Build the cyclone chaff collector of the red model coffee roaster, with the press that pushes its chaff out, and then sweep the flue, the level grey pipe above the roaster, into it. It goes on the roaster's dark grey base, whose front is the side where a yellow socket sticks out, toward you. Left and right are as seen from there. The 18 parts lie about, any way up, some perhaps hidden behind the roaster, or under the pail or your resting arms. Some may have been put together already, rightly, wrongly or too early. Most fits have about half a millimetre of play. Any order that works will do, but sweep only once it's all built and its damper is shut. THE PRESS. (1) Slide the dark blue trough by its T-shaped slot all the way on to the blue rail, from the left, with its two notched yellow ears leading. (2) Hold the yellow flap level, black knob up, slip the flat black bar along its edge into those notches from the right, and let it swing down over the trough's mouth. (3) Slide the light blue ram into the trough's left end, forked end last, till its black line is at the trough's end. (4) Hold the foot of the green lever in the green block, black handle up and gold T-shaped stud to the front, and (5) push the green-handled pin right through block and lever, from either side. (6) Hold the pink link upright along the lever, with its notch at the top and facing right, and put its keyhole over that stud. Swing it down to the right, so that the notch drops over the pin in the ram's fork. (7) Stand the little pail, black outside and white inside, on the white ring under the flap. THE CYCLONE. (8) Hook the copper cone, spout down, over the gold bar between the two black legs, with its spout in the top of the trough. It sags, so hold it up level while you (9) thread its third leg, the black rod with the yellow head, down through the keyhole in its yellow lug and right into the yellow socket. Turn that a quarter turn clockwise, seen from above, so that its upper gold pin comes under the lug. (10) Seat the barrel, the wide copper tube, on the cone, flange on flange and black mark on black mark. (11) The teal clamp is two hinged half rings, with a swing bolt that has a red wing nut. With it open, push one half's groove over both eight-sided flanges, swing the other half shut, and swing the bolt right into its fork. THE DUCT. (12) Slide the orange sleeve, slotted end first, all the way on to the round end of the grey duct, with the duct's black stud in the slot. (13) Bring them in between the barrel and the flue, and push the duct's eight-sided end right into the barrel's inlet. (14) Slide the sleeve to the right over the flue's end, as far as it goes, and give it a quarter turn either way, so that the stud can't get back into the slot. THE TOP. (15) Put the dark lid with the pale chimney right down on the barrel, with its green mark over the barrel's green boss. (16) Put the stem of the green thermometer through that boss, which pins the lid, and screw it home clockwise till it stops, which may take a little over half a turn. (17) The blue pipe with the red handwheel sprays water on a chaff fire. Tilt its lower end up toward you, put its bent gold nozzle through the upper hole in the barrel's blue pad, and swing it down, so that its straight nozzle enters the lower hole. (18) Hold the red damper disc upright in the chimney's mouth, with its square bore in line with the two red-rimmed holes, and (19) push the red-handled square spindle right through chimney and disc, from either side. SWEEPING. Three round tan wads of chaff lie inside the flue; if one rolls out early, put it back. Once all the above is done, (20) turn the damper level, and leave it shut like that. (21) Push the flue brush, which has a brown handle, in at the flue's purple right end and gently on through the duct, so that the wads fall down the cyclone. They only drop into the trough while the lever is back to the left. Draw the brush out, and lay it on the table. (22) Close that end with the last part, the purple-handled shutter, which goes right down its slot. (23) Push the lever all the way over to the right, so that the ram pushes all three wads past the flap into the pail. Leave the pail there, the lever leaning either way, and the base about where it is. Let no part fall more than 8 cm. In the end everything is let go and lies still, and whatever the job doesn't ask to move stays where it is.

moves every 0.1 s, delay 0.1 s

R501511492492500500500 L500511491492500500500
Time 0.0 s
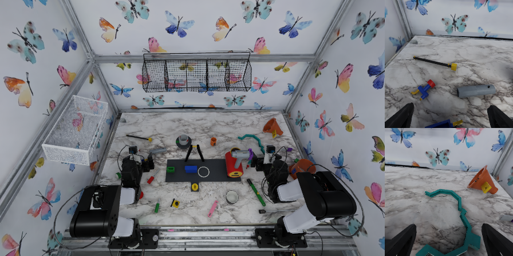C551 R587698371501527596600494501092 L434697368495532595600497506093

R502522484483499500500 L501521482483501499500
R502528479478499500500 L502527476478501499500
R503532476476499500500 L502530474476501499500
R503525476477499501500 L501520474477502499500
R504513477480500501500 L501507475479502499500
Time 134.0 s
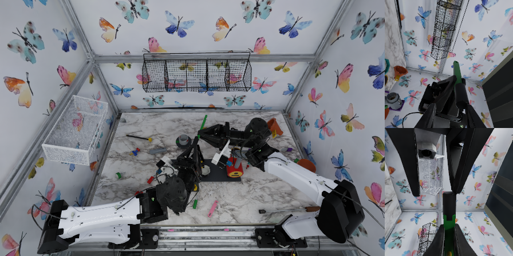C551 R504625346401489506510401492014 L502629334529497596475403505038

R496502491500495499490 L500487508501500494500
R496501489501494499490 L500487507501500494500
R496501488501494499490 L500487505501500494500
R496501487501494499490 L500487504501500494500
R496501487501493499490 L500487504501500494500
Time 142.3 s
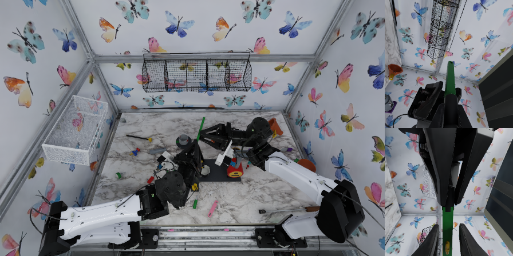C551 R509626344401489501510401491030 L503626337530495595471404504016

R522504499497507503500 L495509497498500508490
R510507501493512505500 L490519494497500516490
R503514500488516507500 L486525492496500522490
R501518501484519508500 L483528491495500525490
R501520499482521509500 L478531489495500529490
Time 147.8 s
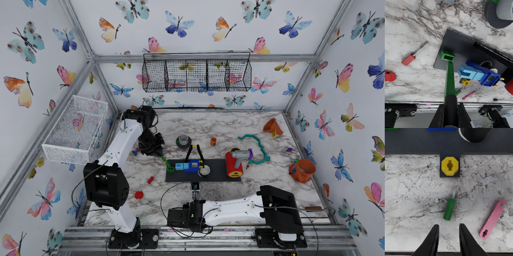C551 R502709307500587550600499501030 L463677355528596498589475540016

R504501501
R503501501
R503501501
R502501501
R502500501
R502500501
R502501501
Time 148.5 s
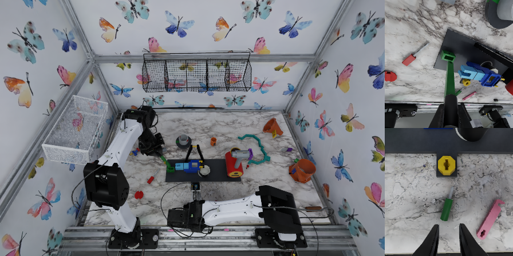C551 R503709307501587550600499501030 L462677355527596498589476540016

hold
hold
hold
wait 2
R502502500499503498500
R504504501499507496500
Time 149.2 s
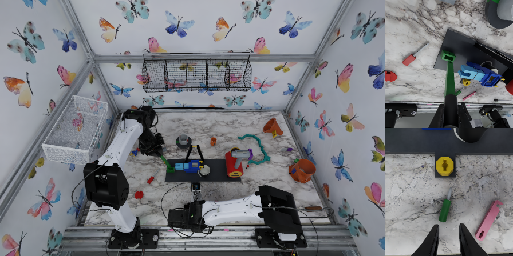C551 R504710308502586551600498500030 L462677355527596498589476540016

R505504501499509496500
R500502502499512498500
R497501503500514500500
R494501503500514502500
R494503503500514502500
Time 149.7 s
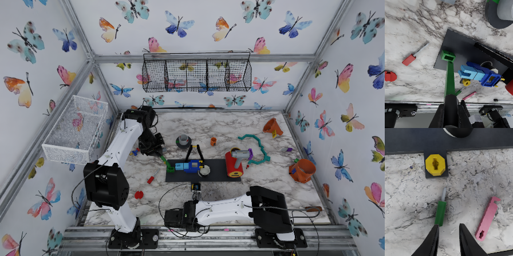C551 R504713308512586550599494487030 L462677355527596498589476540016

R496501502499512502500
R494500502499510503500
R493499501499508503500
R492500501499507504500
R493502501499504503500
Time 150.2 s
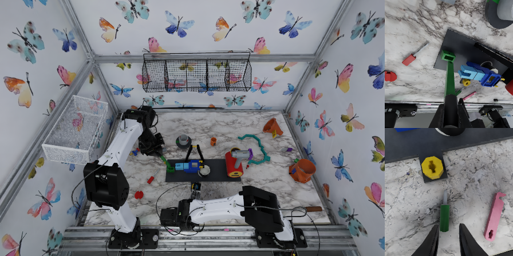C551 R502714309515586549597496477030 L462677355527596498589476540016

R495504502499503503500
R494506504499502503500
R494507504499501503500
R496509504
R499510504
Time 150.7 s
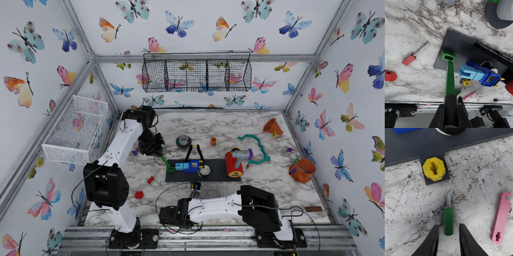C551 R501715311515586549597499474030 L462677355527596498589476540016

R501510504498500500500
R501510504
R499507502
R498506500
R498504499
